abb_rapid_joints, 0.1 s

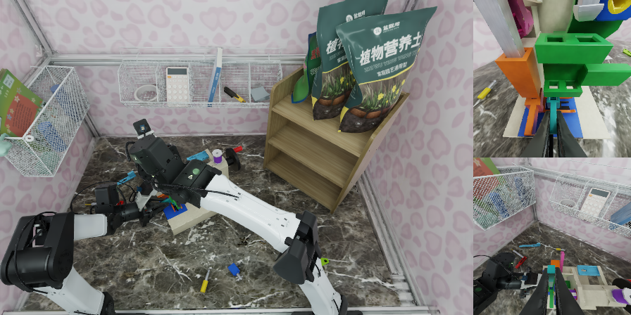R joints 62 119 130 -39 29 12, 346 165 340, 79 45 -42, 51 -86 3, 10. L joints 5 96 35 18 57 39, 350 192 79, 47 -80 -37, -87 -50 -1, 8. Camera -122 -55 879, 64 0 -77, -1 -100 -1
T_ROB_R: MoveAbsJ [61.7,119.4,130.1,-38.5,28.9,11.7], vmax, fine, tool0;
T_ROB_R: g_MoveTo 9.6;
T_ROB_L: MoveAbsJ [5.2,96.3,34.9,18.4,57.1,38.9], vmax, fine, tool0;
T_ROB_L: g_MoveTo 7.6;

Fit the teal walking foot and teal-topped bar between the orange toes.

T_ROB_R: MoveAbsJ [61.0,118.0,126.2,-32.2,28.9,12.1], vmax, fine, tool0;
T_ROB_R: g_MoveTo 0.0;
T_ROB_L: g_MoveTo 0.0;
